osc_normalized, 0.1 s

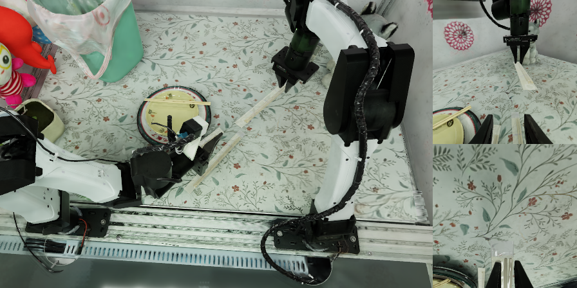R 375 -229 104, -6 7 -100, -62 -79 -2, 13. L 200 -41 144, 78 -61 -12, -62 -78 -6, 35. Camera -98 -76 717, 43 3 -90, 6 -100 -1

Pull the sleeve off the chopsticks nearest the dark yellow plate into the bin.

[0.002, 0.002, 0.000, 0.000, 0.000, 0.000, 1.00, -0.013, -0.051, -0.021, -0.007, -0.003, -0.019, 0.21]
